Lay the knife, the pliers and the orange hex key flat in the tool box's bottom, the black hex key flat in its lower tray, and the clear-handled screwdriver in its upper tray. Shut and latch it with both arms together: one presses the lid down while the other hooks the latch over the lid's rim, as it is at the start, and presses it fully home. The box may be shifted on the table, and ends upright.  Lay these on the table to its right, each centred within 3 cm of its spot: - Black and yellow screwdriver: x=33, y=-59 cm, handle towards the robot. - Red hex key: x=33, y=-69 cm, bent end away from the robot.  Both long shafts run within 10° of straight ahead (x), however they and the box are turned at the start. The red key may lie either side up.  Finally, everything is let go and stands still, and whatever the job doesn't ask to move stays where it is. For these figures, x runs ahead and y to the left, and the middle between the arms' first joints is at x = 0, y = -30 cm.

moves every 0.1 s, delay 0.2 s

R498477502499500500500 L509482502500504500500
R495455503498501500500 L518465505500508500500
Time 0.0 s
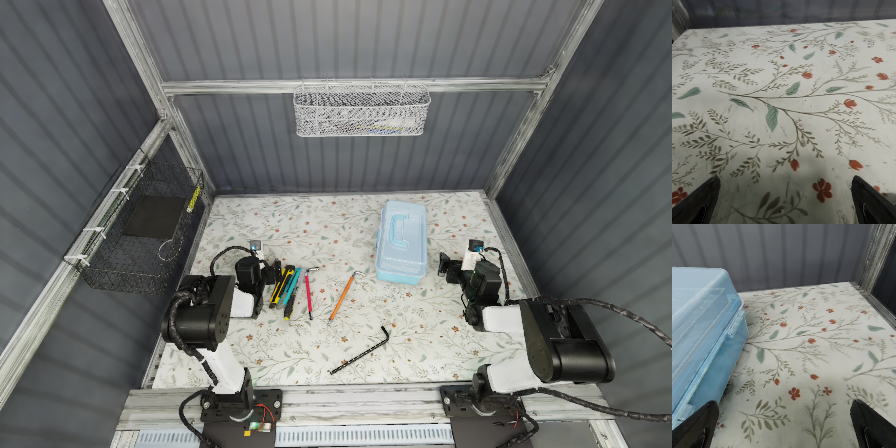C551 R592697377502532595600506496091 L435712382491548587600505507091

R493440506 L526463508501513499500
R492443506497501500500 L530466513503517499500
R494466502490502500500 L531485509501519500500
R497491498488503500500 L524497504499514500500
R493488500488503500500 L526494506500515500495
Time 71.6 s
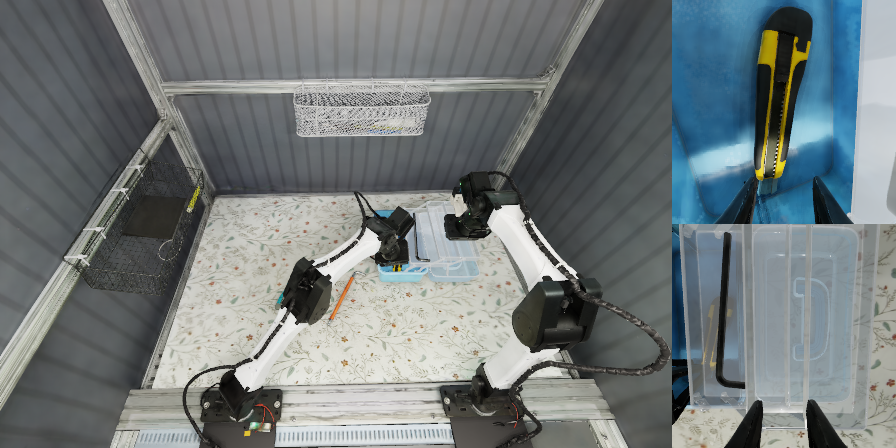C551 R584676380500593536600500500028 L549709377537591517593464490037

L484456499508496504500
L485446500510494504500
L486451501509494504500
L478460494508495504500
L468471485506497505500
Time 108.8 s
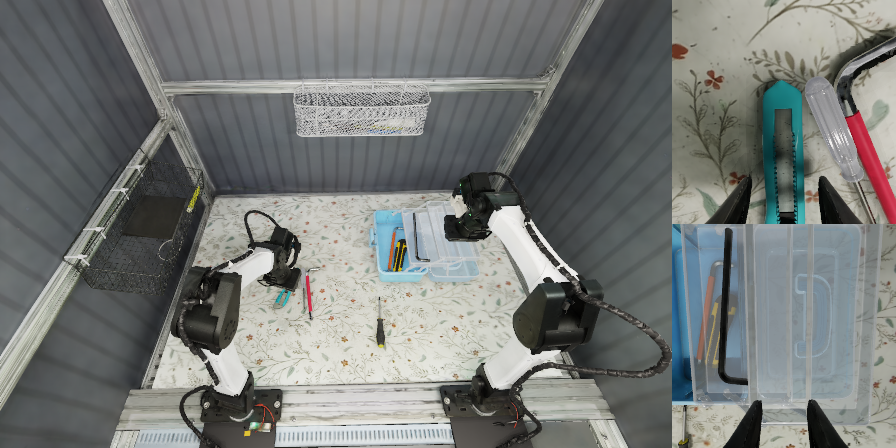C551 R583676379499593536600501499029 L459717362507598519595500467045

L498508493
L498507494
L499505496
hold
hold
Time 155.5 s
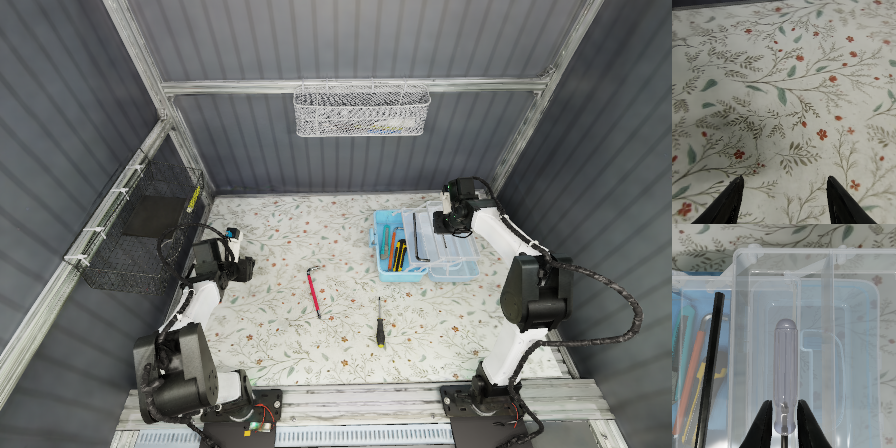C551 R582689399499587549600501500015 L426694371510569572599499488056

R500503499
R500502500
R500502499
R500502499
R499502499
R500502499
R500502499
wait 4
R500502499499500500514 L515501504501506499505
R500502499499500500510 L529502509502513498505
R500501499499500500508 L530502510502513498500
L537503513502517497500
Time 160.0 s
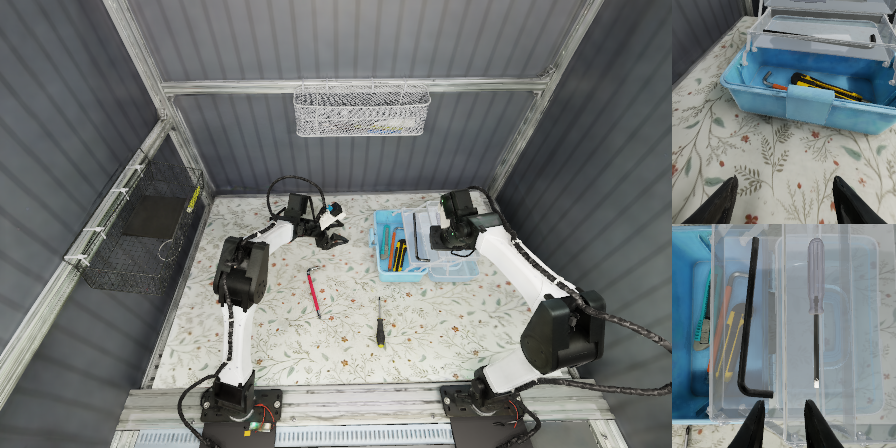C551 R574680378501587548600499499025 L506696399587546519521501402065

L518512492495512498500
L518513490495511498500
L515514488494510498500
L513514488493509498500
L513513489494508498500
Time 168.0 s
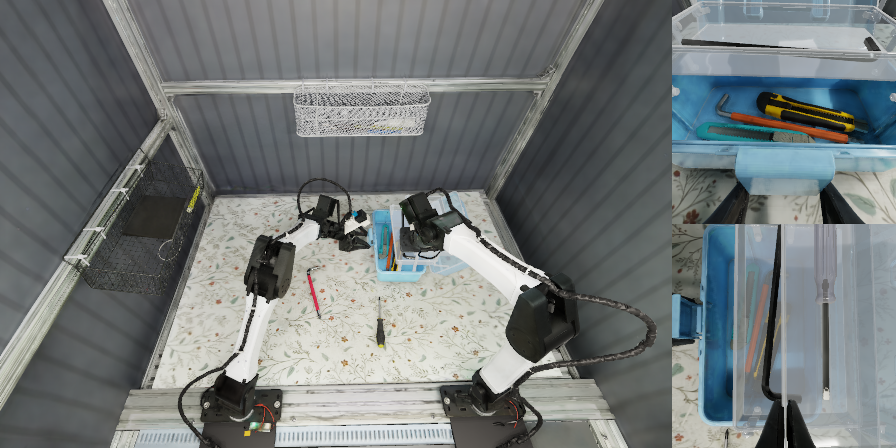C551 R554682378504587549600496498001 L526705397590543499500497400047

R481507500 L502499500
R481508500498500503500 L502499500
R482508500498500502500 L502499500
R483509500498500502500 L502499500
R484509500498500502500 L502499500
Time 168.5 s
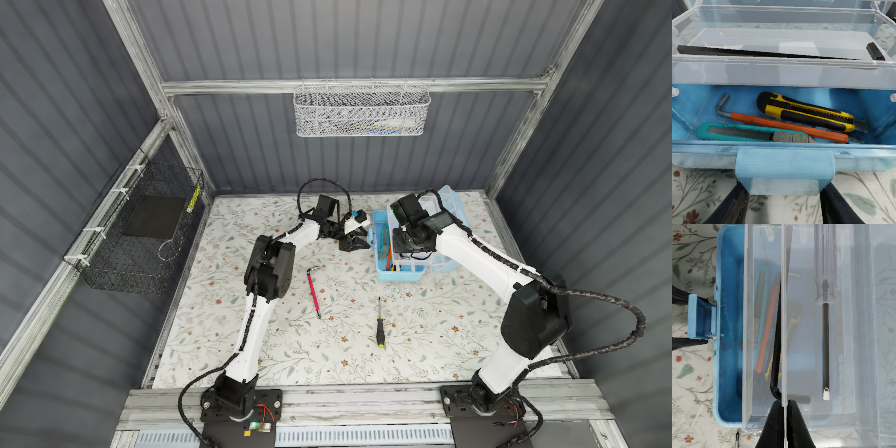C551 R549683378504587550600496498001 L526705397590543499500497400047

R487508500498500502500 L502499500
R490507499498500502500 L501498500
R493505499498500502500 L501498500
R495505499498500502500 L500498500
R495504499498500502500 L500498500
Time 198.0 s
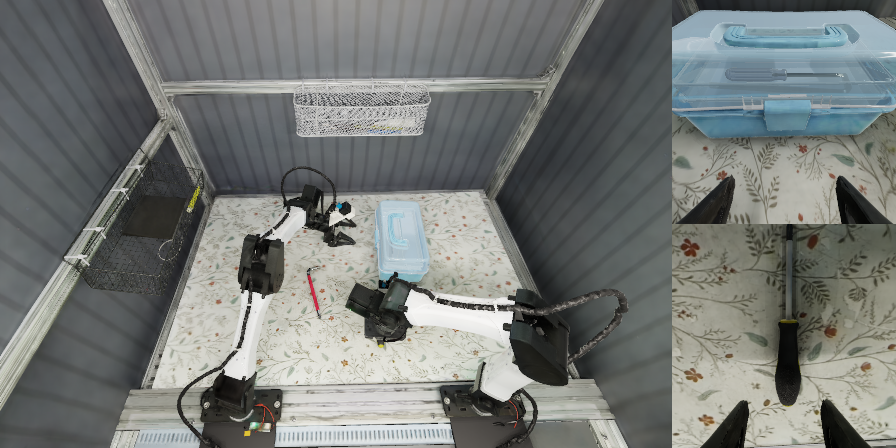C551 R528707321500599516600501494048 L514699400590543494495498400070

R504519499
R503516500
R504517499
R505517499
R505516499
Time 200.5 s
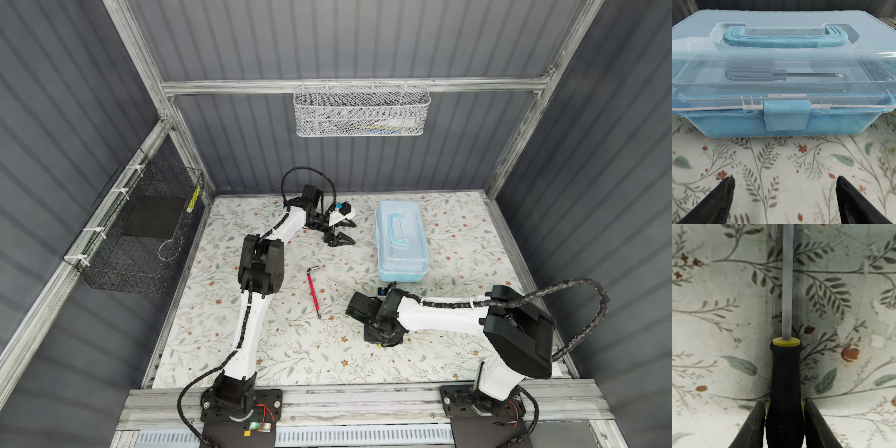C551 R528719321501599516600500493024 L514699400590543494495497400070

R500484499
R500468499
R513456497
R523447495501499503490
R536456492501499503490
R543470489
R547484486498497498490
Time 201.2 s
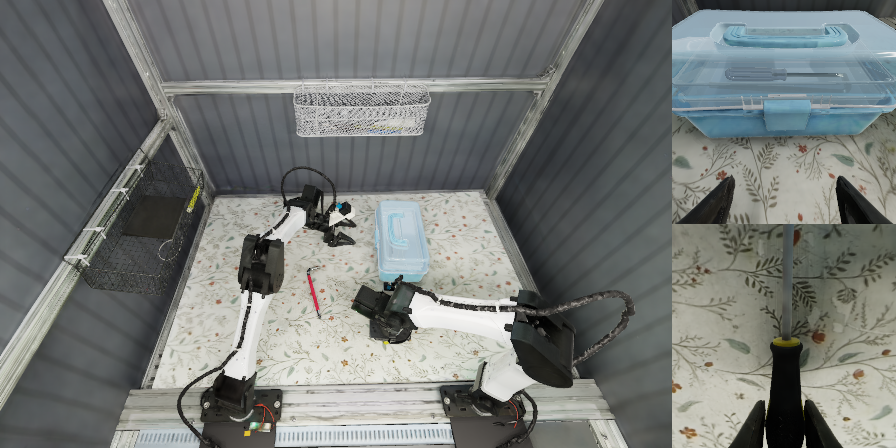C551 R534706321499598518600502493024 L514699400590543494495497400070

R535491488498497498490
R532491493498496500490
R533490497499496501490
R540490498499497501490
R530491497499496501490
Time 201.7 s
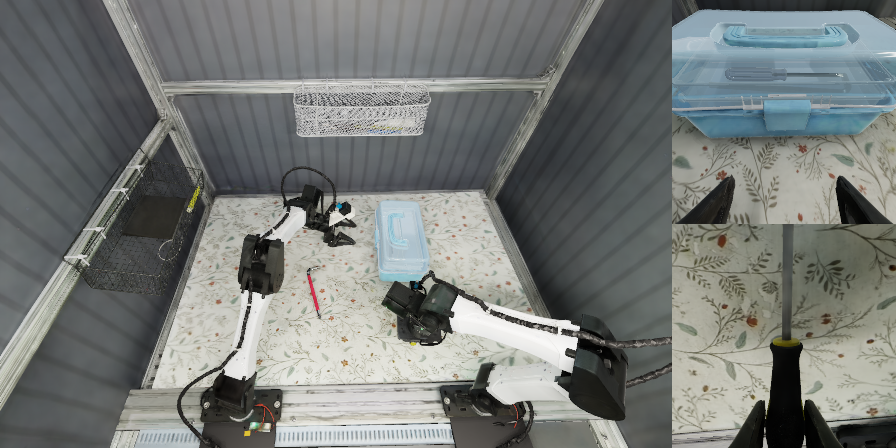C551 R550702318502599517600499493024 L514699400590543494495497400070

R529493500499494501490
R531495505499494501490
R538495508499494502490
R527495506500493502490
R524496509500491502490
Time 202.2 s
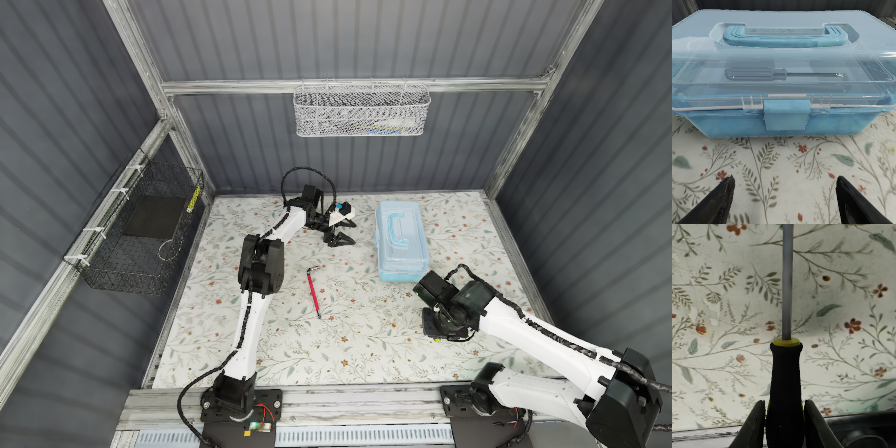C551 R568700320503599516600499491024 L514699400590543494495497400070

R524499514499490502490
R530499521500492502490
R520499518501491503490
R513501526502489503490
R510502535504490504490
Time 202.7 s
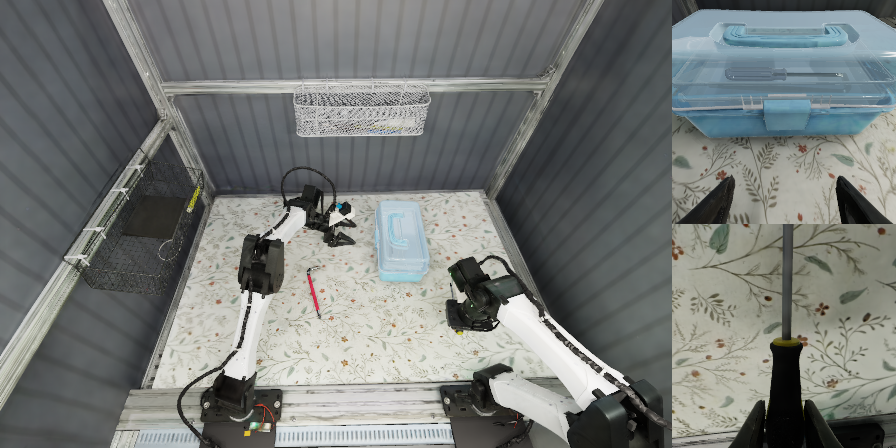C551 R582700324504599512600498491024 L514699400590543494495497400070

R513502545505491504490
R508497542507493504490
R499496547509493503490
R492499551509494503490
R489504555508495503490
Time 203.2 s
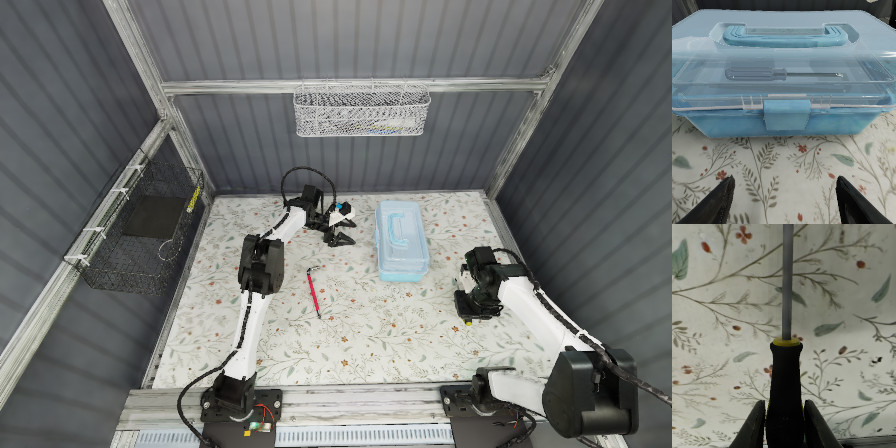C551 R589704332503600508600498496024 L514699400590543494495497400070

R489502547508497503490
R490506538509497503490
R491509529509498503490
R491513524508498503490
R491515520506498503490
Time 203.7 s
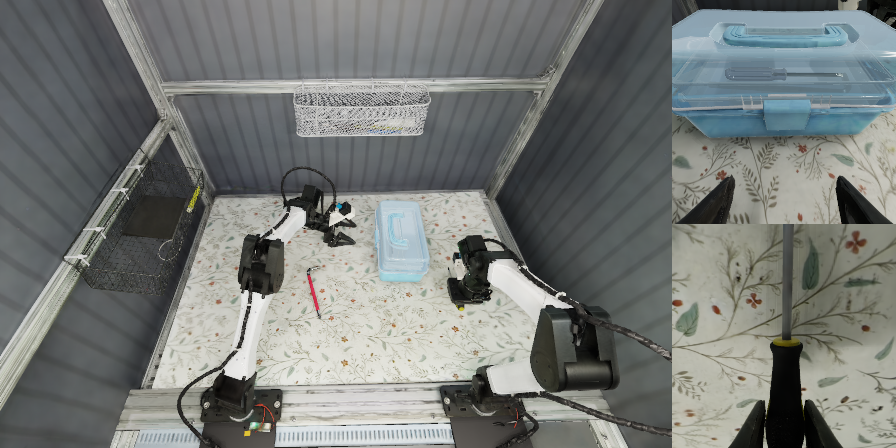C551 R588709344502599510600498499024 L514699400590543494495497400070

R491513517505498503490
R492509515505498503490
R492507513505498503490
R492506510505498503490
R492507509504498503490
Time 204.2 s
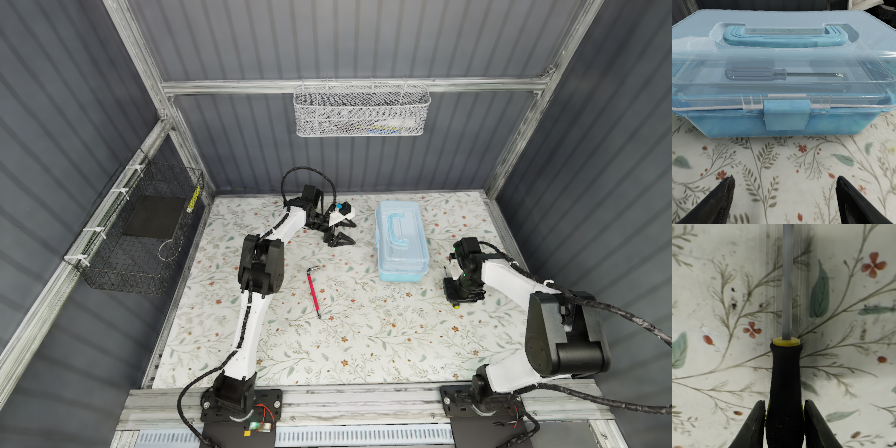C551 R588716348502599512600498500024 L514699400590543494495497400070

R492507509504498503490
R492506510504498503490
R492504508503498503490
R492503505502498503490
R493502503501498503490
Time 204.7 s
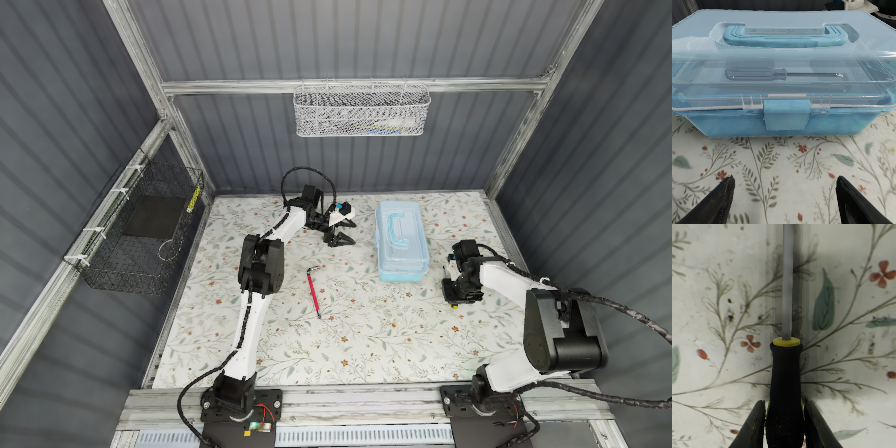C551 R588718350502599515600498499024 L514699400590543494495497400070

R493502502501498503490
R493501502501498503490
R493501502501498503490
R493501501500498503490
R493501501
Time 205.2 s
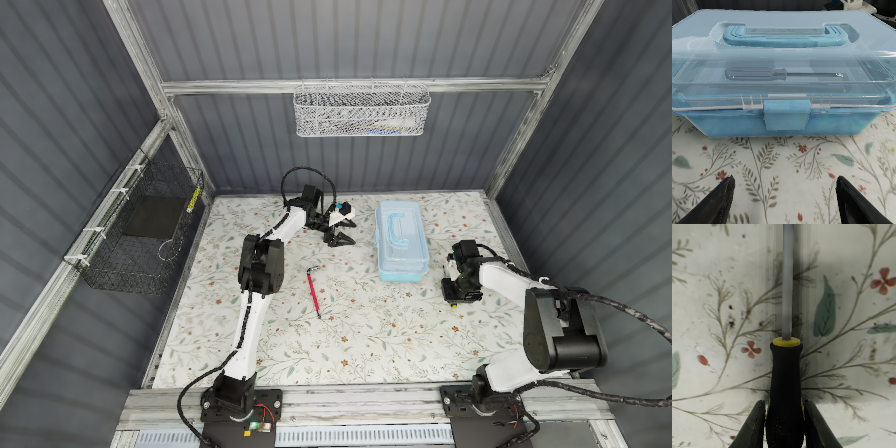C551 R587719350502599515600498500024 L514699400590543494495497400070

R494501501
R494501501
R495501501
R495501501
R496501501
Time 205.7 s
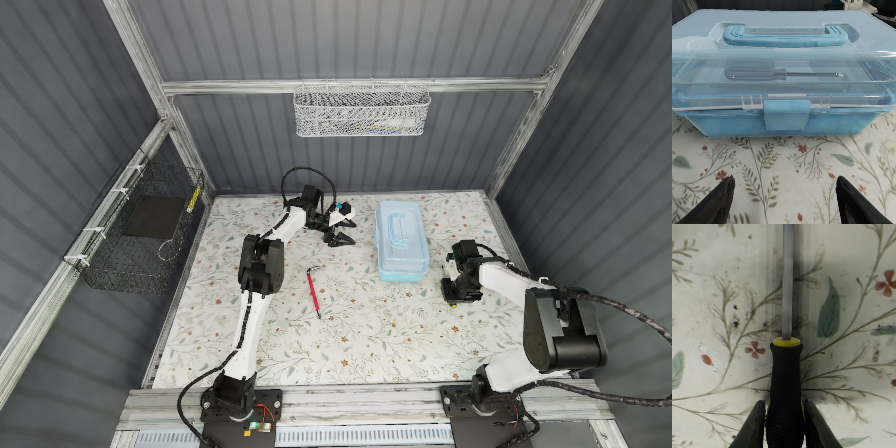C551 R587719350501599516600499501024 L514699400590543494495497400070

R496501501
R497501500
R497501500
R497501500500500501517 L486497498499495501500
R497501500500500501517 L472493495499491502500
R498501500500500501515 L464485496500489502500
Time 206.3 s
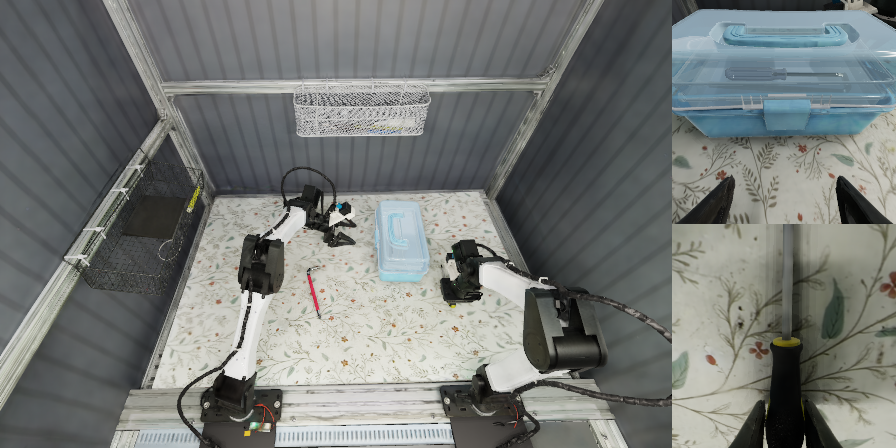C551 R586719350500599516600500501025 L513700399590543494495497400070

R503498502 L459463503506484501500
R505496503502502498500 L459452506511480501500
R505496503502502498500 L471457505511484500500
R505481503502502498500 L473463507510483501500
R504467503 L471471507508481502500
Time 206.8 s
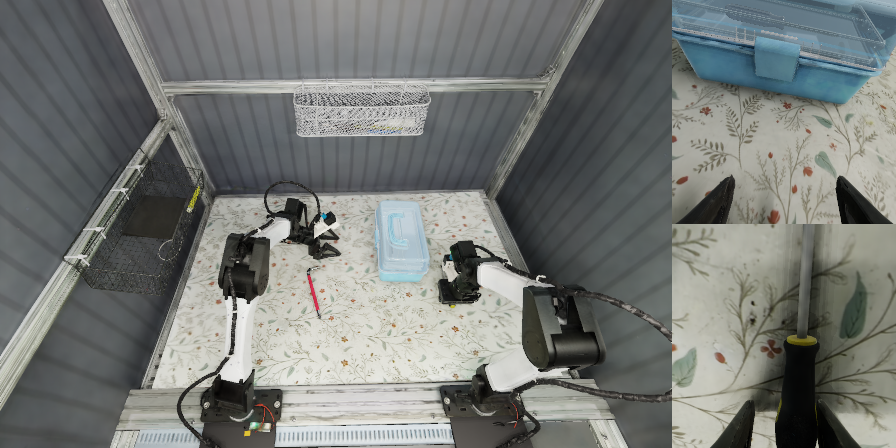C551 R584720349497599514600503503040 L498705392587549503511485402070

R503462503 L471476503506482502500
R502455504 L469472506507481502500
R502455498 L469469508509481502500
R502456496 L469471505508482502500
R500454495498501498495 L469471505508482502500
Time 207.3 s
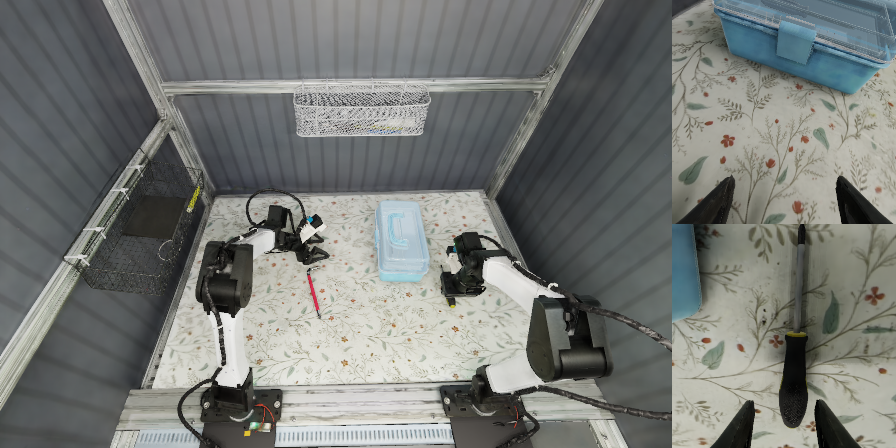C551 R584708352497598517600503503040 L486703388582553521534485407070

R498453493498501498495 L469472506508482502500
R497451492 L469474504507481503500
R498461492 L476474507507485502500
R491464492498500498500 L475474507508485502495
R482467492 L472474506508484503495
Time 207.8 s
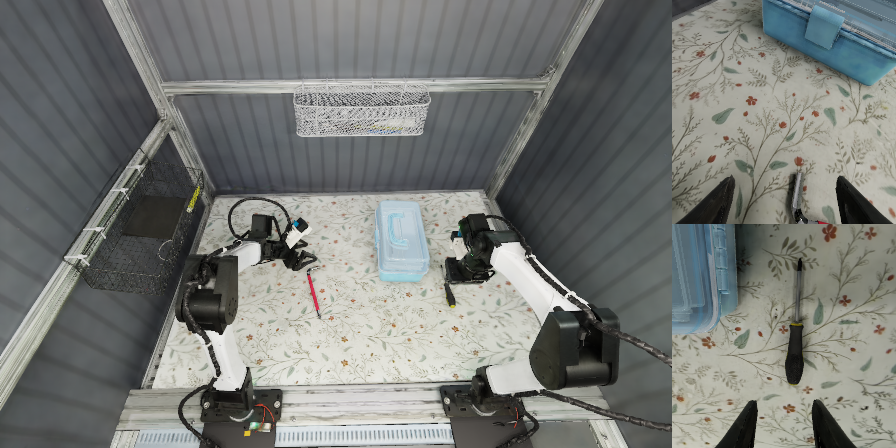C551 R583692353497598518600503503036 L476702384574557535551485415070

R475463495499499498500 L467476502506482503500
R483472497 L474474506507486503500
R480483497499502498495 L475475506508486503500
R474491497498502498495 L473477504507485503500
R464490500499500498500 L468479500506483503500
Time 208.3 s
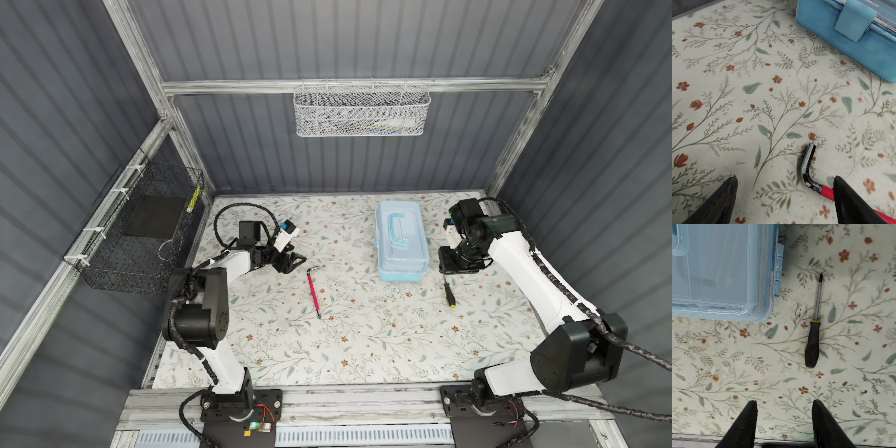C551 R574679353496598519600503507035 L467701382565561546565487426066

R472490502 L473476505507485503500
R473492504501503498500 L473476505508485503500
R471494504502503498500 L472477504507485503500
R463495505502501498500 L467478501507483504500
R471496505502502498500 L472477504507485503500
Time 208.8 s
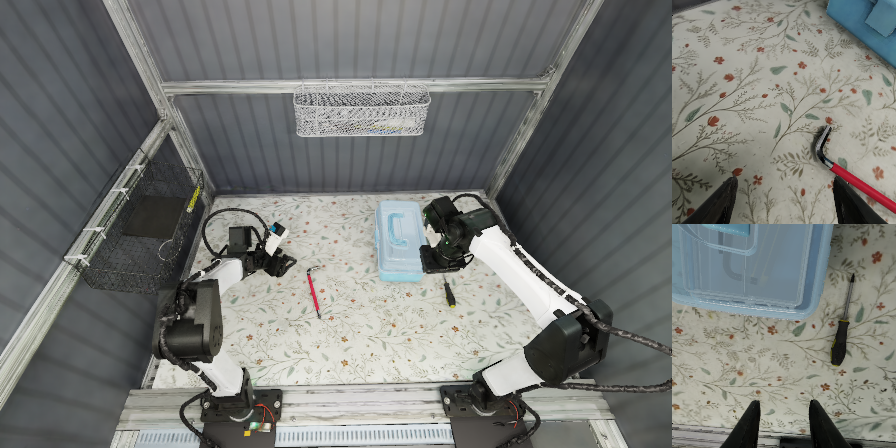C551 R559677352495598517599503511032 L457701378553565555578488439066

R472496506503502498500 L472478502507485504500
R470495507503502498500 L470479502506484504500
R462494508504501499500 L466480499505482504500
R470495507504501499500 L472479501506485504500
R471497506503502499500 L472480500505485504500
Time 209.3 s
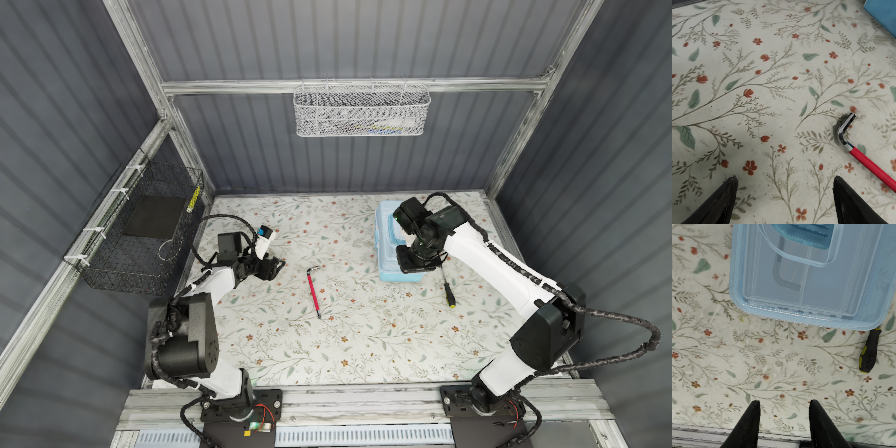C551 R545677353495598518599503515032 L448700376541567561587490452066

R468496508504502499500 L470482498504484504500
R460495509504501499500 L465483496504482504500
R469497507504501498500 L471483497504485503500
R471499506503501498500 L471483497504485504495
R470501506504501498500 L470483496504484504495
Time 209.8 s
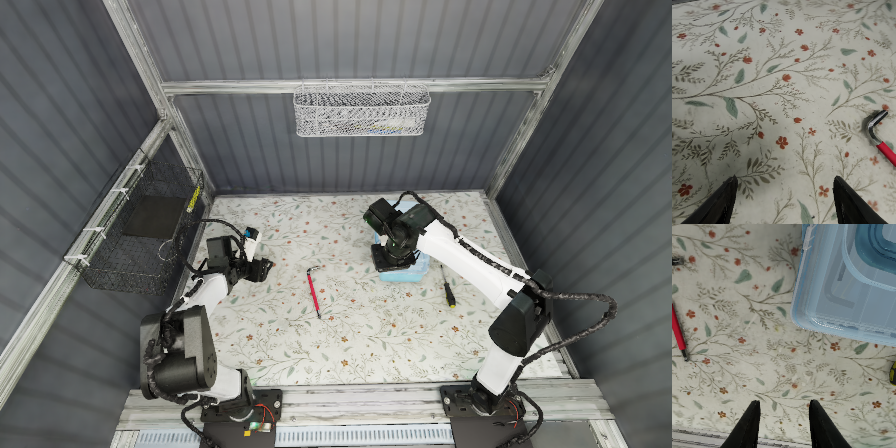C551 R530677354493598520598503518032 L437698373527569567595494468066

R462502508504500498500 L465483494503482505500
R470502506503500498500 L471483497504485504500
R472506506503501498500 L481483501505490503500
R472508506504501498500 L489484502505494502500
R465510507504500498500 L492484503505496502500
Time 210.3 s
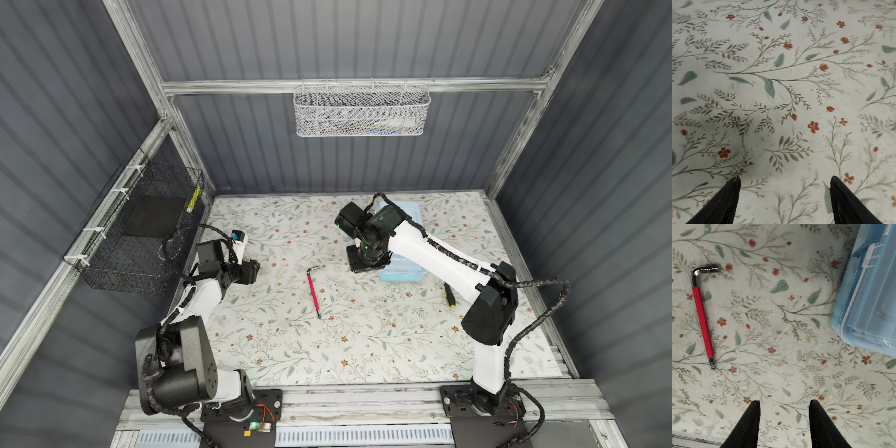C551 R515680355492597521598503521032 L428698370514572568599497484061

R471509506504500499500 L493483504506496502500
R472513506504501499500 L493482505507496502500
R473515507504501499500 L493482505507497502500
R464517510505500500500 L494484505506498502500
R470515509505500500500 L496489505505498502500
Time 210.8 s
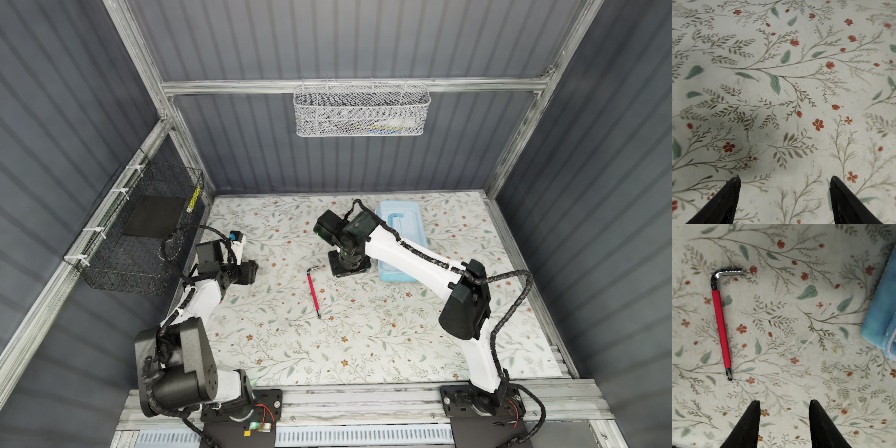C551 R503686356493597521597502524032 L427697369512572568599497486061

R472518508505500500500 L498493505503499501500
R472518508505500500500 L499495504
R468520510506500501500 L500497503
R472518509505500500500 L501497502
R476517507505501500500 L501498502
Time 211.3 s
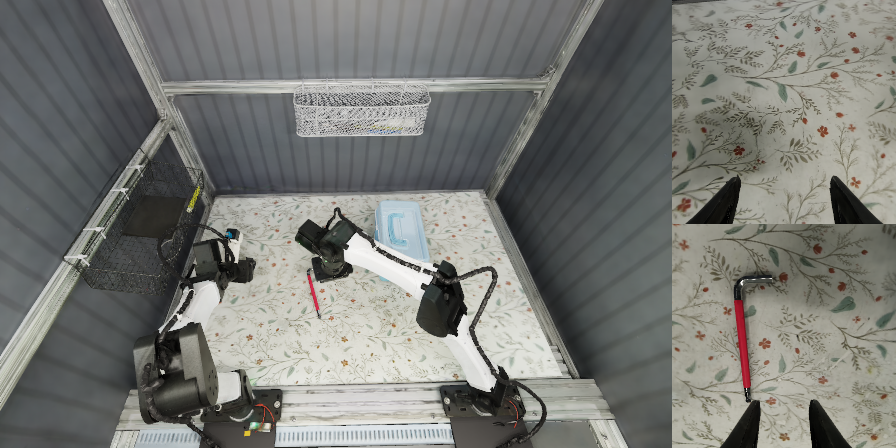C551 R490695357492597523596502527032 L426695370509570571599499489061

R479512508505501500500 L501498501
R482509507505501500500 L501499501
R484508507505501500500
R488508505504501499500
R491507505504501499500
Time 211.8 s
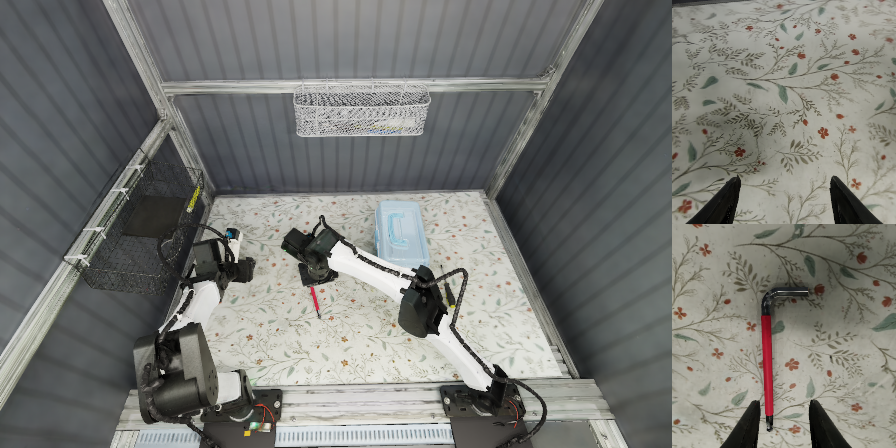C551 R482702358491597524596502529032 L426695370509569572599499489061

R492506504503501499500
R494505504503501499500
R493504504503501499500
R494505503503501499500
R495504502503501498500
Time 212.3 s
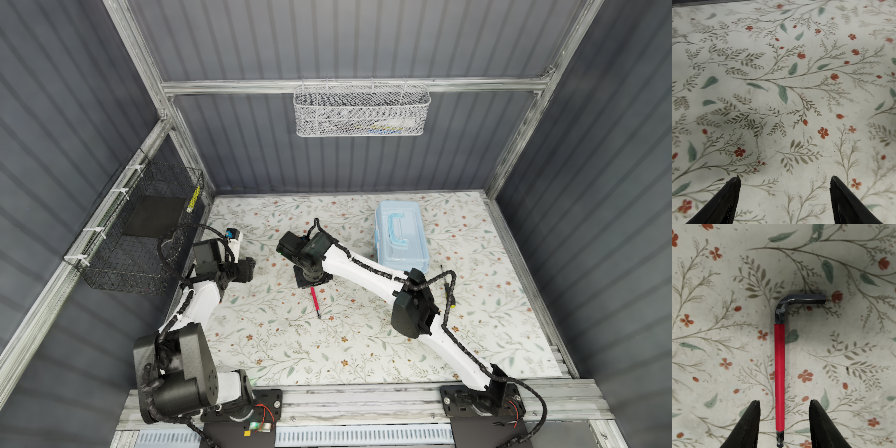C551 R478705359490596525596502529032 L426695370509569572599499489061

R498503501503502498500
R499501502503502498500
R501500502503502498500
R501500503503502498500
R501501503503502498500
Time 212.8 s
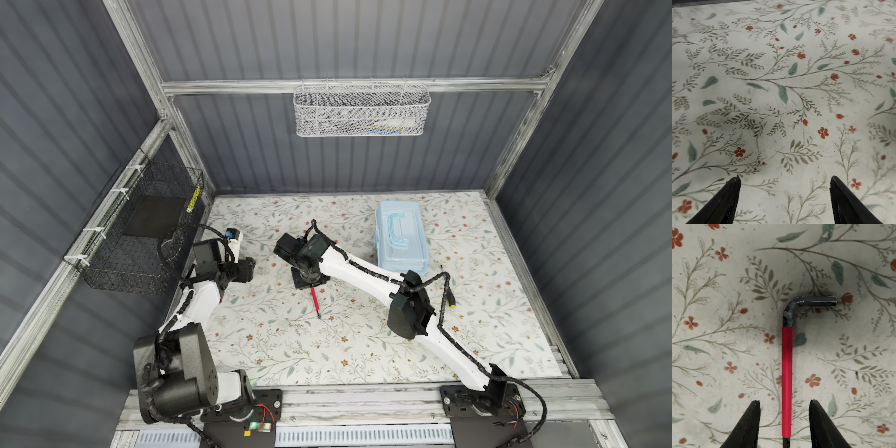C551 R476706359490596525595502530032 L426695370509569572599499489061

R501501502
hold
hold
hold
hold
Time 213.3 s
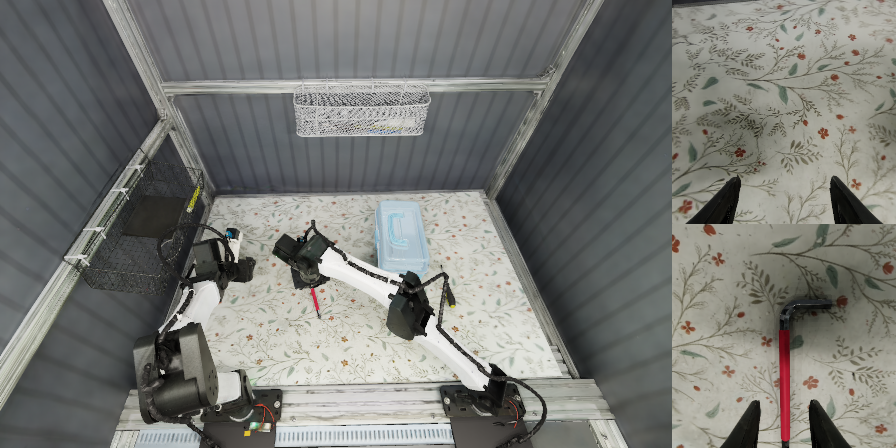C551 R477706359492596528596500528032 L426694371509569572599499489061

hold
hold
R500511499
R500519499
R500524498
R496509501501499503500
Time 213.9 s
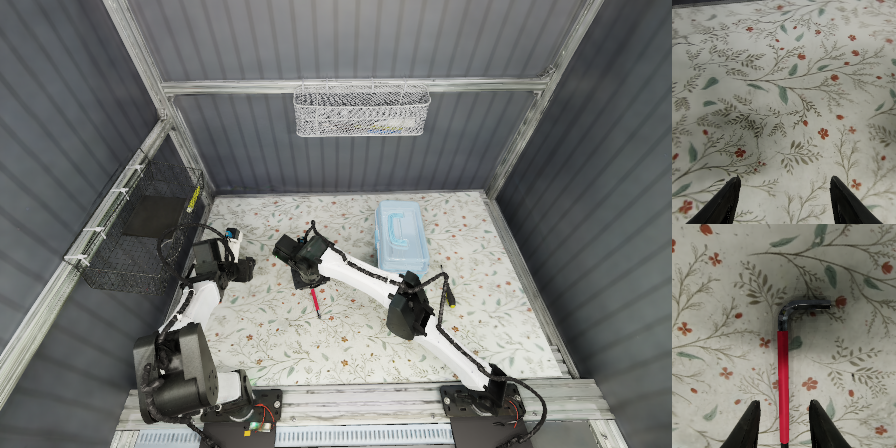C551 R478710359495596527596498528032 L426694371509569572599499489061

R492500503503499506500
R490494504503499507500
R493495502502499505500
R492490503503499506500
R493491502503499506500
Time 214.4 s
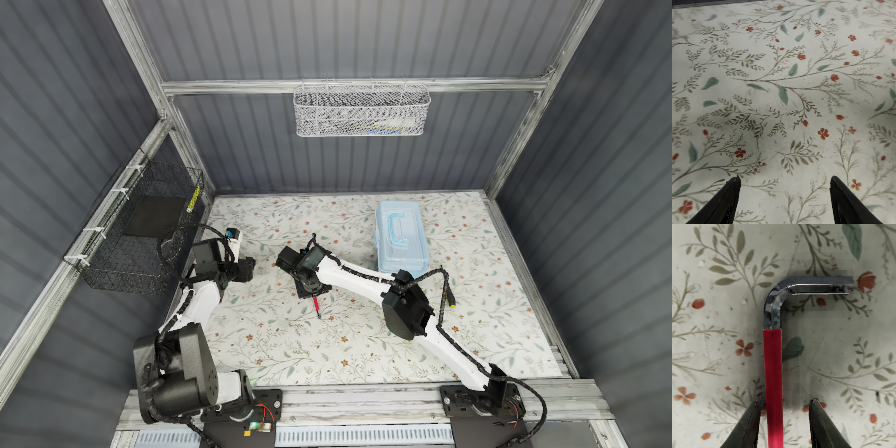C551 R479719358497597525596496528032 L426694371509569572599499489061

R495494501502499505500
R495496501502499504500
R495497500501499503500
R496497500501499503500
R497497500
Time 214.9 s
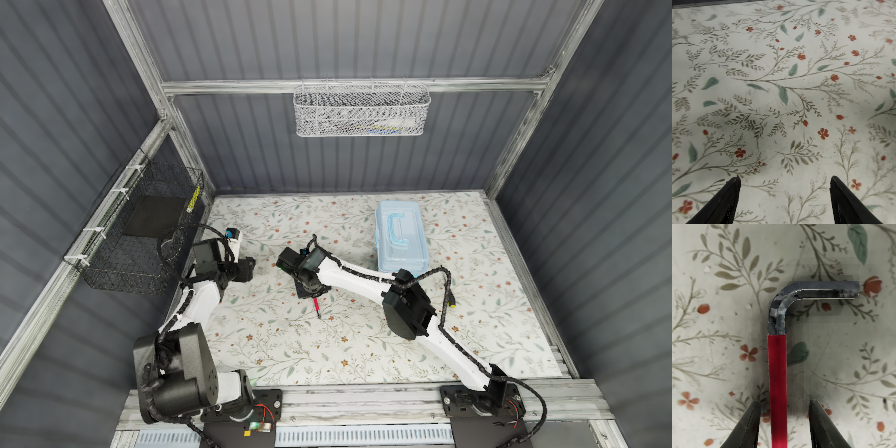C551 R478720358494596527596498528031 L426694371509569572599499489061

R497497500
R498497500
R498497500
R498497499
R498497499
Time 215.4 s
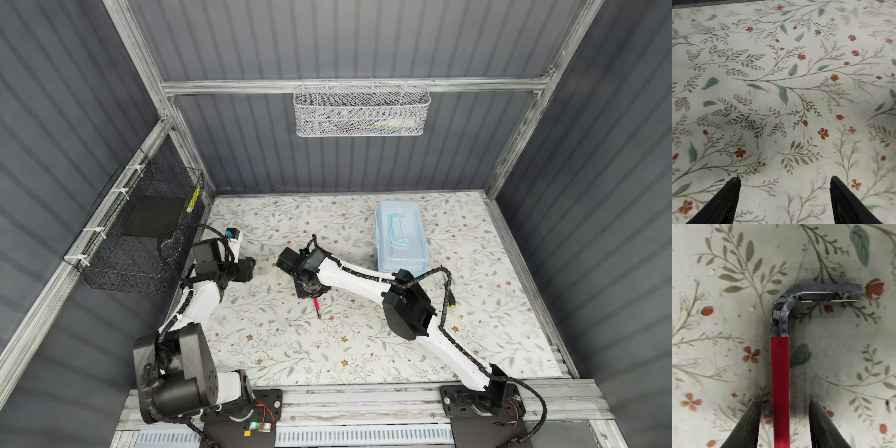C551 R478720359494596528596498528031 L426694371509569572599499489061

R498497499
R498497499
R498497499
R499497499
R499497499
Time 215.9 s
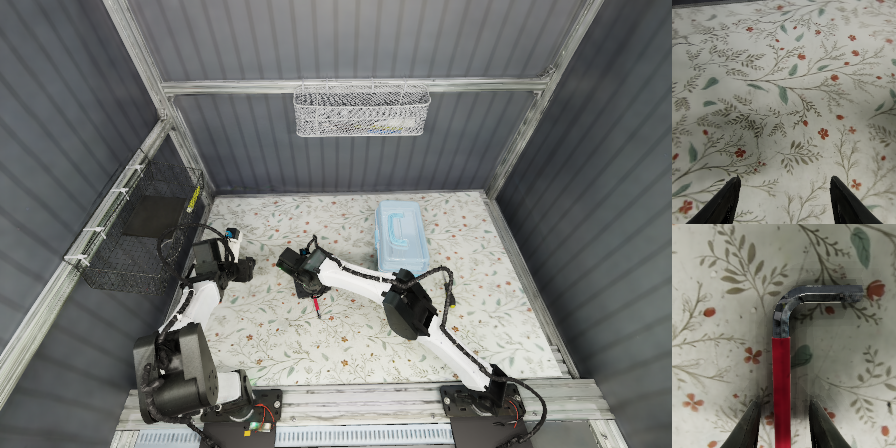C551 R477720359493596528596499528031 L426694371509569572599499489061

R499497499499499501468
R499497499499499501469
R500498499500500500489
R501498500500500500491
R501498500500500500491
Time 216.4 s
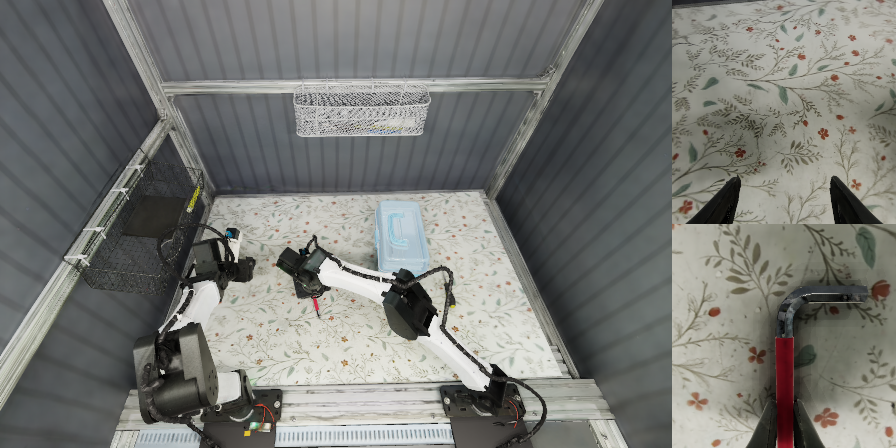C551 R477720359492596528596500528009 L426694371509569572599499489061

R501498500500500500491
R501482500
R501467500
R507448500
R510436503502501502491
R525431503503502502491
R536426504503502503491
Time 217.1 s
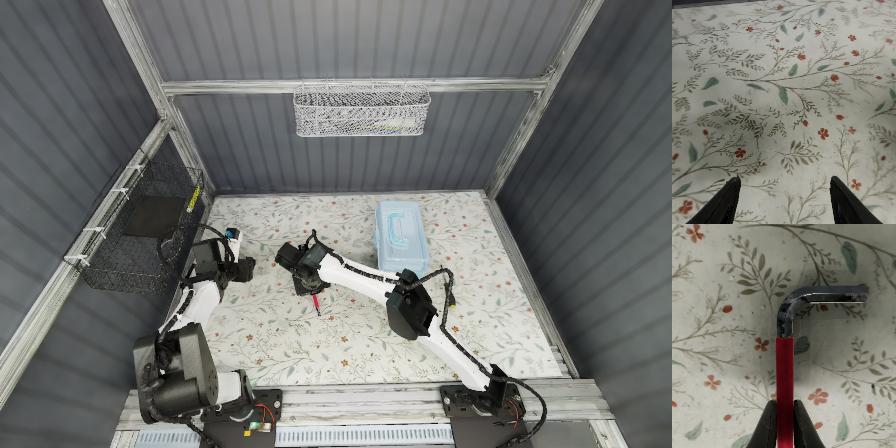C551 R477713358492596527596500529009 L426694371509569572599499489061

R543424505504503504491
R549428509504504504491
R549448510503504502491
R547467508502504500491
R544478505501503499491
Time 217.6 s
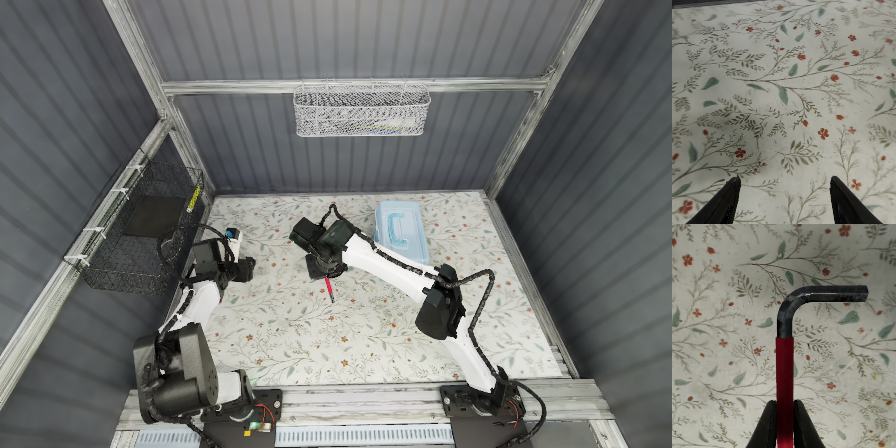C551 R490685358488595530596504527009 L426694371509569572599499489061

R530486505
R530486506
R533487507502502502491
R541487508502503502491
R530485511504503503491
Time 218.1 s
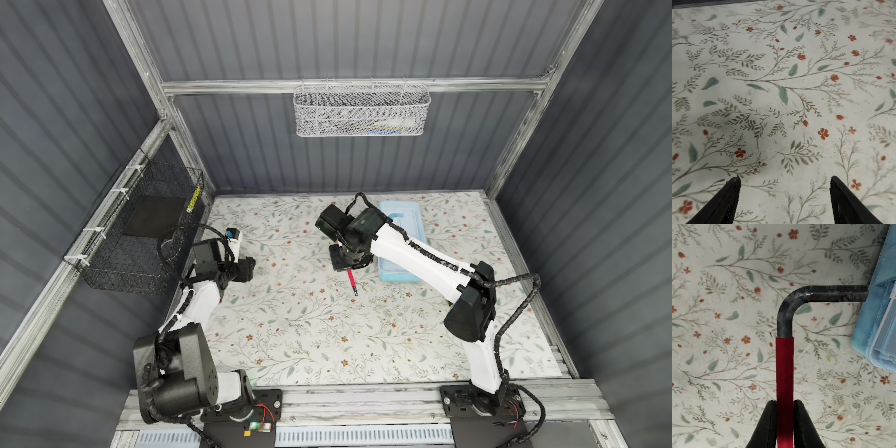C551 R508679357492596528597502524009 L426694371509569572599499489061

R528486512505502503491
R530492511504502503491
R537496509502502502491
R529494510503502502491
R529492512504502502491
